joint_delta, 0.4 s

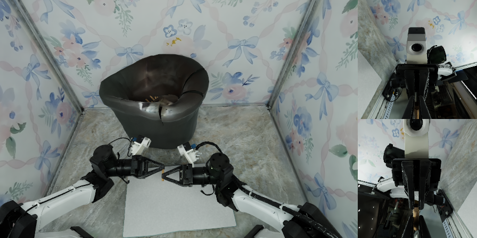R joints 37 70 29 41 -53 72, 183 -1 247, 1 100 0, 31 0 -95, 6. L joints -29 73 33 40 60 -71, 212 18 257, 0 -100 0, -31 0 95, 6. Camera -115 -73 876, 66 3 -75, 0 -100 -4

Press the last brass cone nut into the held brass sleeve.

R500500500500500500494 L500499501488501503519
